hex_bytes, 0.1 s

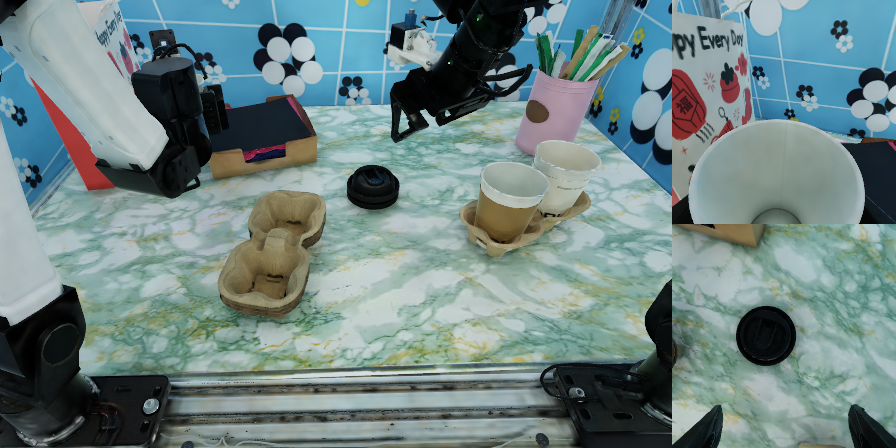R 119 273 529, -27 88 38, 82 1 57, 85. L -256 264 616, -35 5 94, 94 2 35, 81. Camera 427, -1 66 75, 100 1 0

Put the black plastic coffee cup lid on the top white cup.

87D7CE86980C7527EC19F7787B98478328017FA2C6
